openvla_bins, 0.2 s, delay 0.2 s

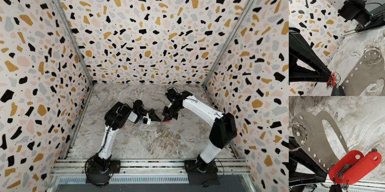R 139 164 821, -37 67 64, 87 49 0, 2. L 107 172 842, 88 38 -30, -30 91 28, 2. Camera 874, 3 -64 -76

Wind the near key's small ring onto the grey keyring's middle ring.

127 130 129 130 128 129 0 129 126 128 128 128 128 0
